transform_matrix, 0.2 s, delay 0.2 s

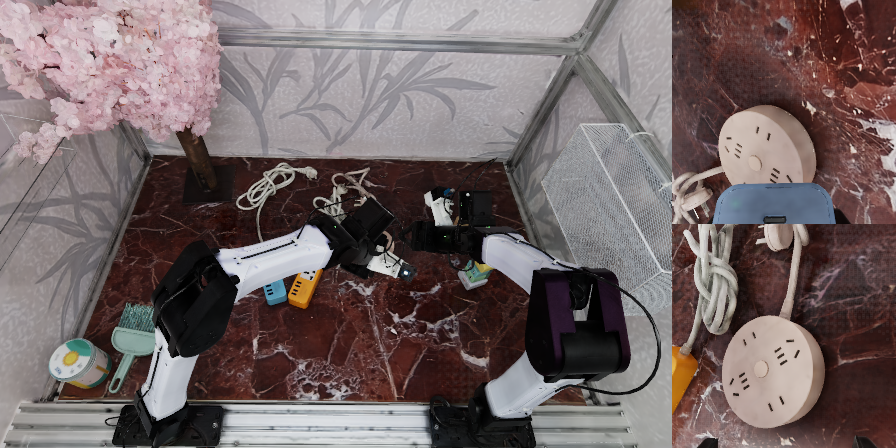R 393 -199 107, 47 55 -69, 24 -83 -50, 60. L 337 -103 115, 39 -40 -83, -74 40 -54, 42. Camera -94 1 854, 57 -2 -82, 0 -100 2
right matrix: 0.848 0.237 0.474 0.393 -0.076 -0.831 0.552 -0.199 0.524 -0.504 -0.686 0.107; gripper: 0.060
left matrix: -0.546 -0.744 0.385 0.337 -0.825 0.398 -0.401 -0.103 0.145 -0.537 -0.831 0.115; gripper: 0.042

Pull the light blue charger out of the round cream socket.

right matrix: 0.852 0.232 0.469 0.393 -0.079 -0.829 0.554 -0.199 0.517 -0.509 -0.688 0.104
left matrix: -0.714 -0.621 0.324 0.308 -0.685 0.716 -0.136 -0.085 -0.148 -0.319 -0.936 0.076; gripper: 0.029
